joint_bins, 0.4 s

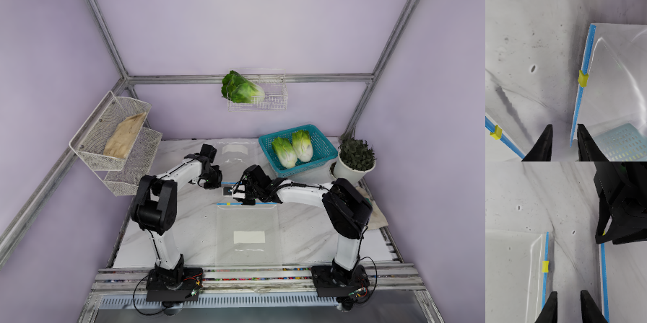R joints 47 106 68 -7 -12 -48, 307 81 93, 31 64 -71, 91 1 41, 21. L joints -16 104 74 -40 10 -106, 382 161 78, 25 -26 -93, 96 -2 27, 24. Camera -162 52 874, 65 0 -76, -1 -100 -1

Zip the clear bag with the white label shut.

126 150 156 121 128 128 56 153 163 180 79 139 152 55
